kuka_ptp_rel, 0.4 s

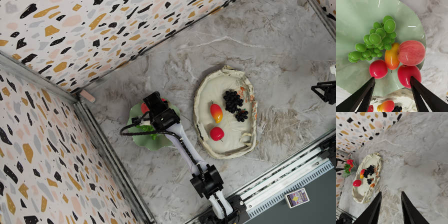R joints -4 49 38 -35 -24 20, 261 -260 172, 68 34 -64, -4 -86 -50, 38. L joints 2 130 117 -68 -1 -67, 481 333 99, 19 2 -98, 92 -34 17, 70. Camera 335 385 1430, 11 -7 -99, -50 -86 0

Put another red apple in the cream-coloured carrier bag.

L: PTP_REL {A1 -0.85, A2 -0.77, A3 -2.50, A4 2.82, A5 0.43, A6 -7.40}
L: GRIP(76.0)
